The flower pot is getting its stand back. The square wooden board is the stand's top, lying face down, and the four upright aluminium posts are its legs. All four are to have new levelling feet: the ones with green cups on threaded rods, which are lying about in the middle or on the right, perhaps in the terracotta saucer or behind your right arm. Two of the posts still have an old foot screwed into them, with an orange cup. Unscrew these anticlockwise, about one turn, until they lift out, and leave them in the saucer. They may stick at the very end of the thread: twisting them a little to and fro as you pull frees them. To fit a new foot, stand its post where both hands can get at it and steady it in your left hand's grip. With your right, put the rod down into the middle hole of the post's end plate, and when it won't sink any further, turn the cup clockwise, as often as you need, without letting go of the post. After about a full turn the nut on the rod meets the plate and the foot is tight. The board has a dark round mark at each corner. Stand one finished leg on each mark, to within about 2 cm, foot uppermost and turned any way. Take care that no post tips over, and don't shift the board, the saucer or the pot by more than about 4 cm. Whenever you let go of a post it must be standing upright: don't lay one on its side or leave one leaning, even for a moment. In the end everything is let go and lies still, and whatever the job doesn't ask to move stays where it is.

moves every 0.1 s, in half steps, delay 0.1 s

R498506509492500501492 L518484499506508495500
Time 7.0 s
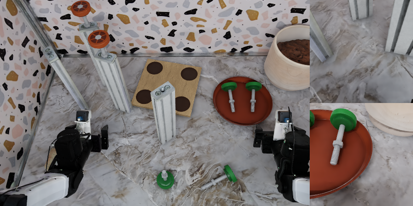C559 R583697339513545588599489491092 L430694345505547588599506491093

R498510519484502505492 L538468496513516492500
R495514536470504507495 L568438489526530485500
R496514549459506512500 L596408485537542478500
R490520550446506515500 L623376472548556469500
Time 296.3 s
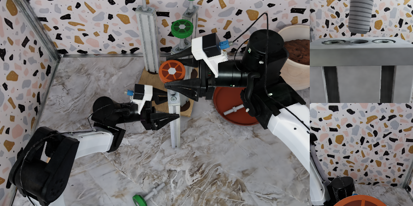C559 R498610334400499501502486599058 L504652337599484502502500400061

R506480502485470496490
R498470506490504493490
R496472515493530490490
R499472524494554495490
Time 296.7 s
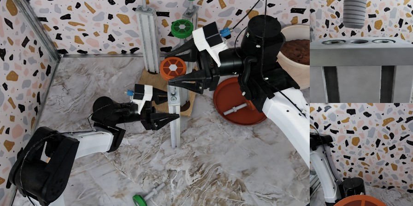C559 R499609336400501494494491599058 L504652337599484502502500400061

R506458529498568503490
R504472515493554502490
R500494510484536498490
R502504514484522498490
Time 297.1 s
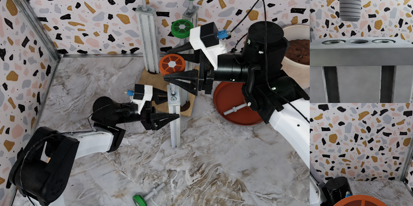C559 R498607337402502518518493598058 L504652337599484502502500400061

R502508514484514498490
R502500507490510500490
R502492504494506501490
R502490501496506502490
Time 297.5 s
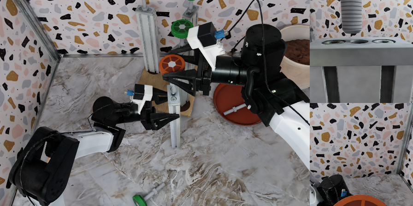C559 R498609339403505522522499598058 L504652337599484502502500400061

R501488498
R501488498
R501488496
R501488496
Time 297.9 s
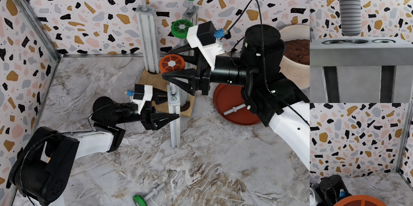C559 R498610339403506524524501597058 L504652337599484502502500400061

R502488494
R501490496
R501494498
hold
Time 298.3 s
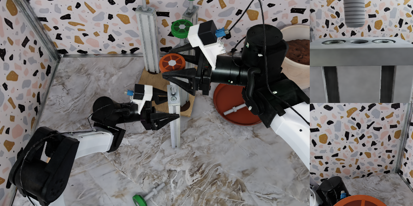C559 R498608338403505524524501597058 L504652337599484502502500400061

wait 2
R504492501501502498490
R507486500501504498490
R530482507503518492490
R549478514508530489490
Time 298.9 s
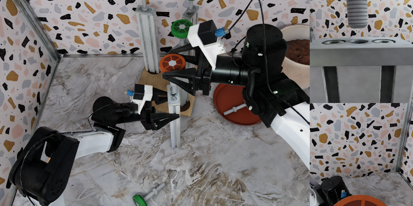C559 R499608339404507526526502597058 L504652337599484502502500400061

R587498537516544469490
R617520560523554452490
R634560588526548432490
R633600599519538417490
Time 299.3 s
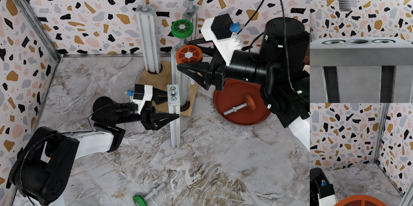C559 R513606345414517549547486587058 L504652337599484502502500400061

R622630611511524411490
R611658618503518412490
R605678621497512413490
R604674618499508414490
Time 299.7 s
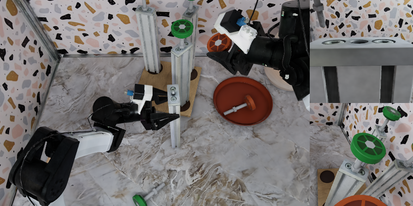C559 R531622362435544562548461579058 L504652337599484502502500400061

R607656617505504414490
R610642617510500413490
R608644606501500418490
R605650596492500424490
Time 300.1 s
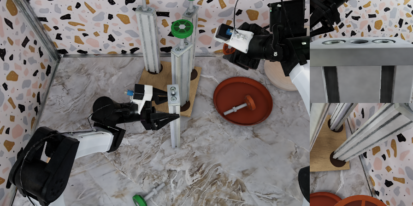C559 R546643381459564565531443576058 L504652337599484502502500400061

R589670561471504441490
R576688532454508455490
R558706493437514471490
R544712471430520480490
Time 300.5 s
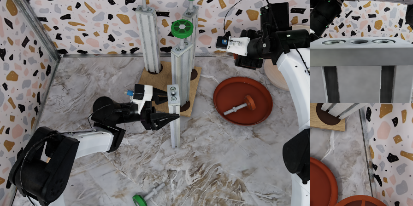C559 R557666390479580555521448583058 L504652337599484502502500400061

R533708460434520488490
R524698461443520493490
R514662478465514496490
R507636490481508498490
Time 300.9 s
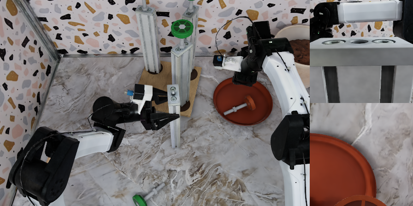C559 R560692386487593534526471592058 L504652337599484502502500400061

R505608494490504500490
R504586498494502501490
R505560494494502501490
R504546491492502501490
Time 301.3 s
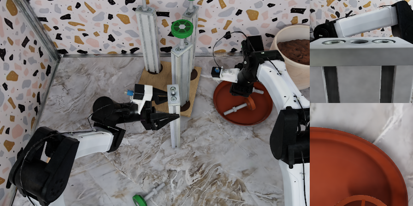C559 R561704385488594531527473592058 L504652337599484502502500400061

R506536489492500501490
R504532488492500501490
R504532488490500500490
R504532485490500500490
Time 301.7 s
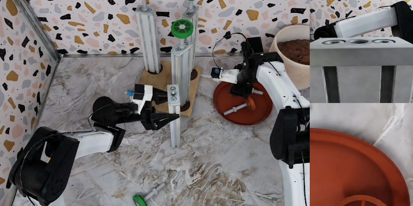C559 R561704385488594531527473592058 L504652337599484502502500400061

R504532485490500500490
R504534485490500500490
R504532485490500500490
R502530487490500500490
R501526488492500501490
R503518490494500501490
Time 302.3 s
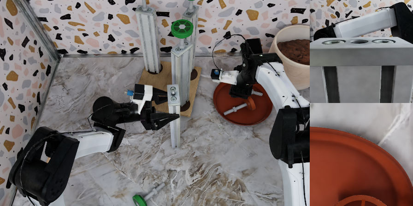C559 R561707384488595529527476593058 L504652337599484502502500400061

R502506494
hold
R502494501
R502494501
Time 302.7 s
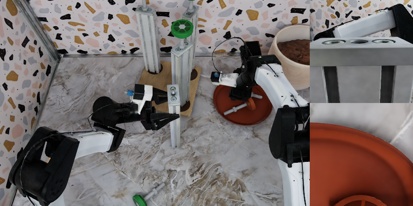C559 R561709383488596527528477593058 L504652337599484502502500400061

R502494501
R500494500
R500494500
R497494500
R497494500
R497494500
R497494500
R497494500500500500517
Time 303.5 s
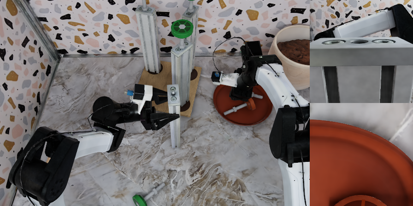C559 R561709383488596527528477593058 L504652337599484502502500400061

R497494500500500500517
R497494500500500500516
R497494500
R499494502
